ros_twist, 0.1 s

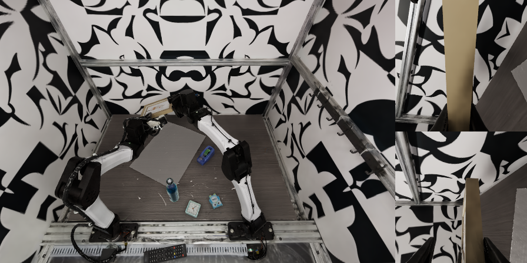R 548 65 302, 73 60 -34, -13 -36 -92, 56. L 504 180 247, 98 -11 -13, -17 -35 -92, 20. Camera -129 -56 887, 63 -2 -77, -1 -100 1

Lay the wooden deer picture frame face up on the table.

right_twist: {linear: {x: -0.007, y: -0.029, z: 0.005}, angular: {x: -0.02, y: 0.03, z: 0.00}}
right_gripper: {position: 0.056}
left_twist: {linear: {x: -0.014, y: 0.027, z: -0.010}, angular: {x: -0.01, y: 0.03, z: 0.03}}
left_gripper: {position: 0.000}
